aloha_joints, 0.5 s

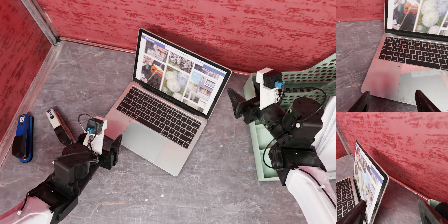R joints 9 125 89 21 -31 -5, 596 -126 187, 74 63 -23, 64 -77 -3, 80. L joints -15 92 33 28 -9 -6, 407 219 81, 86 -8 -51, -9 -100 0, 66. Camera 242 -4 761, 38 10 -92, 23 -97 -1
[-0.268, 1.609, 0.582, 0.487, -0.157, -0.098, 0.70, 0.153, 2.179, 1.556, 0.362, -0.540, -0.087, 0.85]

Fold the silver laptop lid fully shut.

[-0.268, 1.609, 0.582, 0.487, -0.157, -0.099, 0.71, 0.143, 2.304, 1.715, 0.281, -0.793, -0.193, 0.86]
